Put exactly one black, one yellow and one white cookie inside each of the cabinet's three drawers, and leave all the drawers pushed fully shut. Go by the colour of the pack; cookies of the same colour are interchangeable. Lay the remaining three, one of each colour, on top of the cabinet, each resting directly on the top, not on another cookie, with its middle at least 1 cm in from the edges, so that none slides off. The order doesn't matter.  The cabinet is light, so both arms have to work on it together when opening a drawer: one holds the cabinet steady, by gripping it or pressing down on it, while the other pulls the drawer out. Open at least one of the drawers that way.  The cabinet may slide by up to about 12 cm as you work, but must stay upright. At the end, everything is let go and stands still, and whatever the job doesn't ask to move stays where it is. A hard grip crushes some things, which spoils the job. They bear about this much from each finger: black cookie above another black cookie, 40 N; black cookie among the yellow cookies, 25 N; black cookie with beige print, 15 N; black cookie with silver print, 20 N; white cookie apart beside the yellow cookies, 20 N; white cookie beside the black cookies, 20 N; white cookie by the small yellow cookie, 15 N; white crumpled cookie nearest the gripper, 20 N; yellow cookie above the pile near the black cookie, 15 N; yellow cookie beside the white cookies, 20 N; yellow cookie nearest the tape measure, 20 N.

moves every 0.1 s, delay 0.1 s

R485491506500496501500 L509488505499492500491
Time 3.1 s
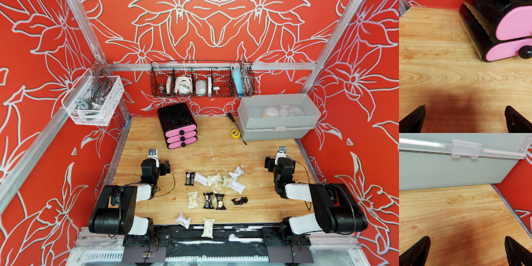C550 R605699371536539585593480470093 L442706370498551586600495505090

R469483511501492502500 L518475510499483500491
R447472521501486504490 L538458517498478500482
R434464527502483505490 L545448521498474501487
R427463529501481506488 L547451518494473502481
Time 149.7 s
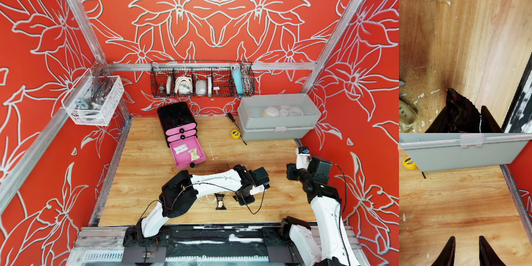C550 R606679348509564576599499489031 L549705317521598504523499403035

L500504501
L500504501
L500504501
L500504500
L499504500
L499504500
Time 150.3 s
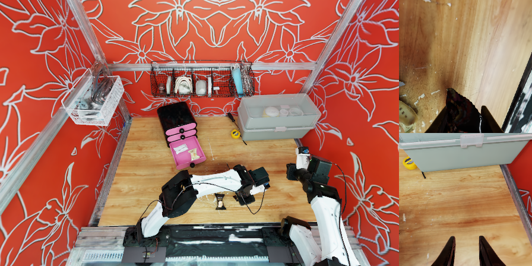C550 R606679348509564576599499489031 L550705317521598504523499403035

L499504500
L499503499
L499503499
L487492510500501500500
L475480522501502499500
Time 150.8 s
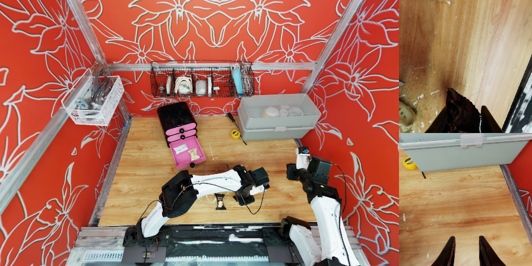C550 R606679348509564576599499489031 L548706318520598504523499403035

L456473537
L443464550502501498500
L436465554
L434473551501502500500
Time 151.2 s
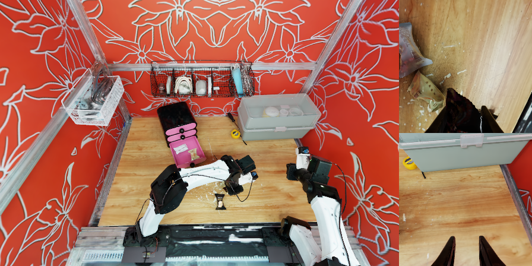C550 R606679348509564576599499489031 L533699333521598506526501404035

L434484547499503501500
L434490545498503502500
L434493545498503502500
L434493546498504501500
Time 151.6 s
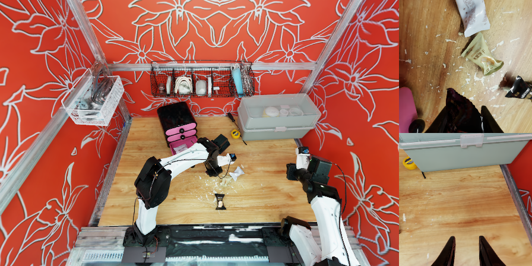C550 R606679348509564576599499489031 L511697352518598507531501405035

L435494546499504499500
L437496547500504498500
L441500549500503497500
L445507551500503497500
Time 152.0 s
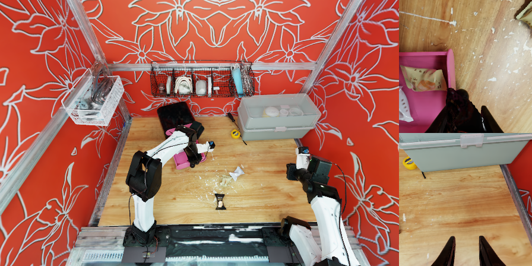C550 R606679348509564576599499489031 L488696369517598508535502406035

L459514542500502498500
L472517532501502498500
L492520519503502497500
L507523514505502496500
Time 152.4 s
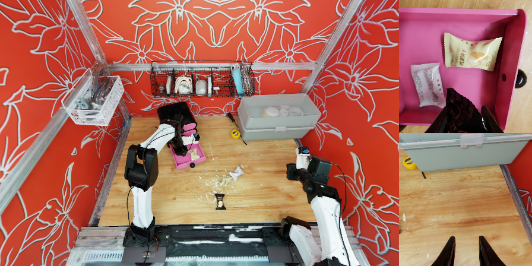C550 R606679348509564576599499489031 L474702381517598510538503407035

L509530498501502497500
L506535484495502498500
L506524486495501498500
L506511493497501498500
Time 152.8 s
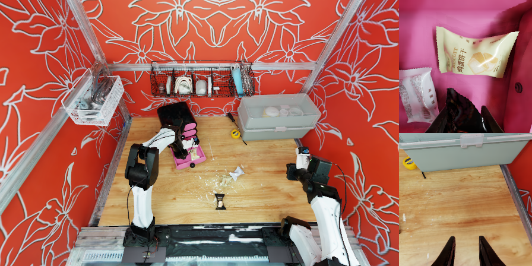C550 R606679348509564576599499489031 L474710378517598508537501407035

L506504499
L505503499
L505503498
L505503497
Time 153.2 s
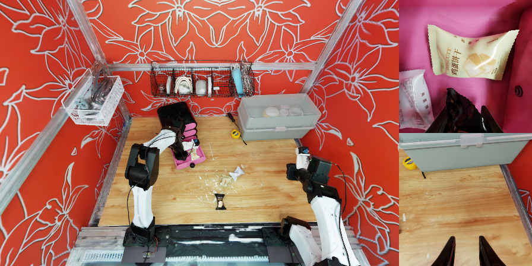C550 R606679348509564576599499489031 L474711378517598509537502407035

L505503498
L504503498
L502501499
hold
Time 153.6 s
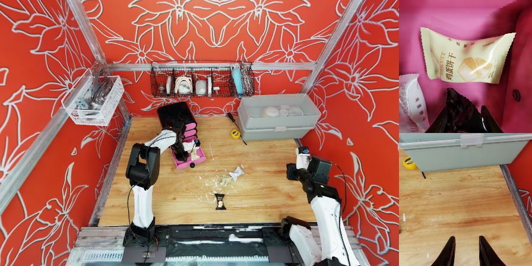C550 R606679348509564576599499489031 L475712378519598507536500407035

L500498501
L500498501
L500498502
L500498502
L500498502
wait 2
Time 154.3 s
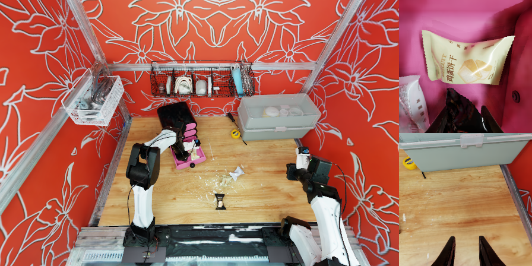C550 R606679348509564576599499489031 L476711378519598507536500407035

hold
hold
L499500499500500500525
L499500500500500500525
L499500500500500500514
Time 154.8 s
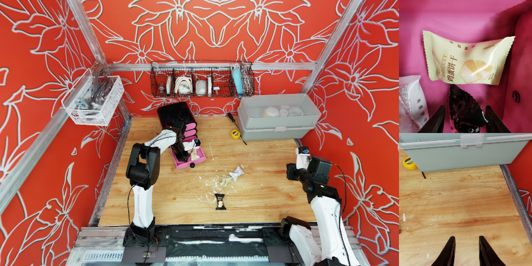C550 R606679348509564576599499489031 L476711378519598507536500407059

hold
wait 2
L498484502
L496467504
L495447506503494501500
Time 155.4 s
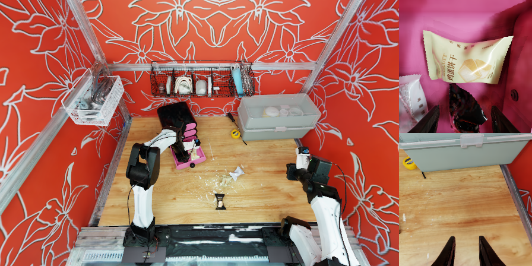C550 R606679348509564576599499489031 L476708379519598507536499407059

L495437503505487503500
L496435494512468505500
L499432488519451507500
L507441483525443504505
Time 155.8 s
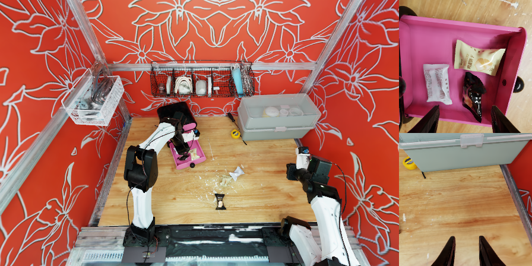C550 R606679348509564576599499489031 L478688378511597523560512421060

L511454484528439501505
L510477489530439493505
L508490496534439487500
L507503496537441481500
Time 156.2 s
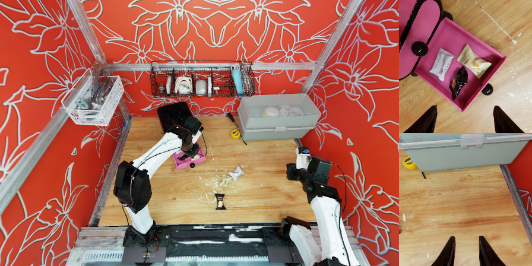C550 R606679348509564576599499489031 L485683370498590543587523457066

L509504497541443477500
L508508497546444473500
L506510496549444471500
L502519490540457480506
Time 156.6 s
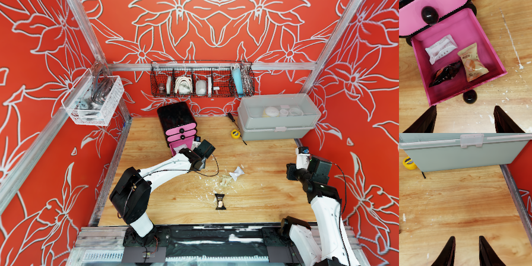C550 R606679348509564576599499489031 L491695362484573567599510513067

L500527484530470490506
L495519491520480496500
L491507498514487499500
L491492506512491498500
